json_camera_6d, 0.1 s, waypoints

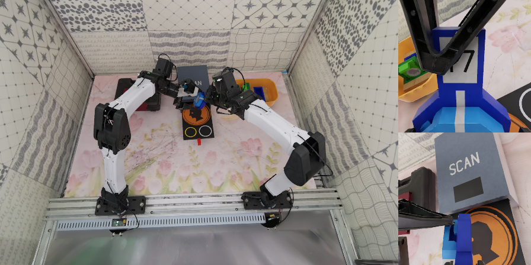R 46 -153 878, -35 -27 90, 86 29 42, 15. L -11 -143 923, 88 28 38, -25 96 -13, 80. Camera 941, 0 -49 -87
{"right": {"position": [0.046, -0.153, 0.878], "rotation": [0.374, -0.919, -0.129, 0.860, 0.290, 0.421], "gripper": 0.015}, "left": {"position": [-0.011, -0.143, 0.923], "rotation": [0.400, -0.019, -0.916, -0.245, 0.961, -0.127], "gripper": 0.080}}

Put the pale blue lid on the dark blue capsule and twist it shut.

{"right": {"position": [0.046, -0.153, 0.878], "rotation": [0.378, -0.917, -0.129, 0.858, 0.295, 0.421], "gripper": 0.000}, "left": {"position": [-0.010, -0.143, 0.932], "rotation": [0.406, -0.032, -0.913, -0.238, 0.961, -0.139], "gripper": 0.080}}
